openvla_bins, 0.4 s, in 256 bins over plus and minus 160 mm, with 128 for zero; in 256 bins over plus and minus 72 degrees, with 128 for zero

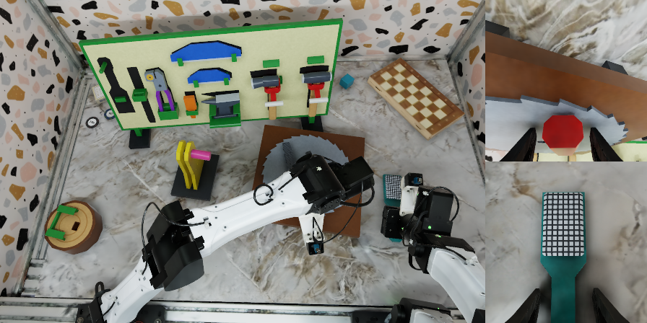R 375 130 854, 11 -11 99, 99 9 -10, 54. L 132 80 794, 0 10 99, -99 16 -1, 52. Camera 860, -6 -44 -90

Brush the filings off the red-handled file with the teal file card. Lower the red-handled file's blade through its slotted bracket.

127 128 128 128 128 128 146 128 128 129 128 128 128 145
